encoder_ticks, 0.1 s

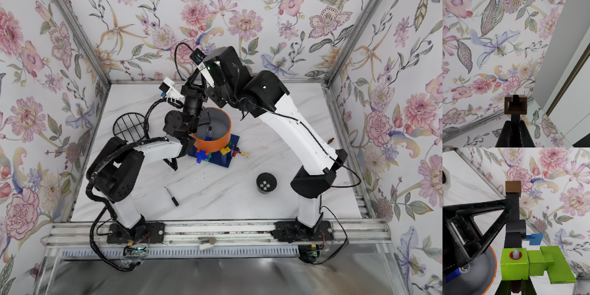R joints 51 109 139 -69 29 -13, 348 3 409, 80 23 -55, 52 -71 47, 10. L joints -37 101 57 80 -19 -77, 414 61 388, 80 -21 55, -54 13 83, 8. Camera -159 4 903, 50 -1 -87, -1 -100 0
2632,3284,3633,1264,2379,1896,10,1627,3198,2696,2957,1836,1173,8

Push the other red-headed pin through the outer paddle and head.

2624,3251,3585,1274,2364,1891,0,1625,3197,2693,2957,1855,1166,0
